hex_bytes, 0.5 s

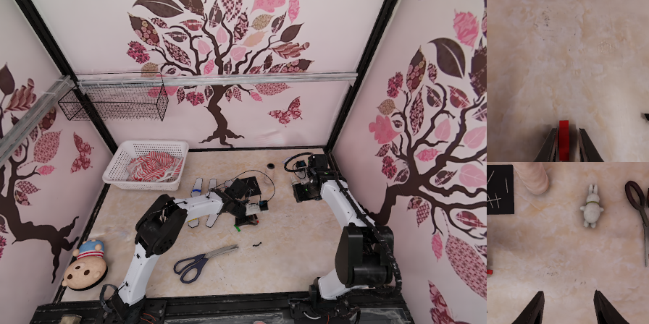R 230 755 494, -10 91 41, 97 0 23, 52. L 45 873 439, 61 79 -2, 0 -2 -100, 24. Camera 894, 0 75 66, 100 0 0

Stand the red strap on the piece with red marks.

8008008008008008007258067FE8028037F9805BFF
